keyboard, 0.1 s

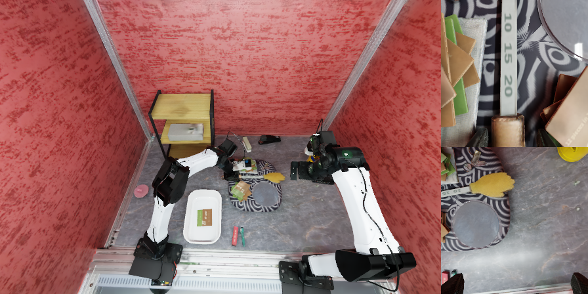R 324 601 362, 4 94 34, 99 1 -15, 87. L 85 807 488, 54 84 -1, 1 -2 -100, 39. Camera 883, 0 76 65, 100 1 0

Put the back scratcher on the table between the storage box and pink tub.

L> f1 x1
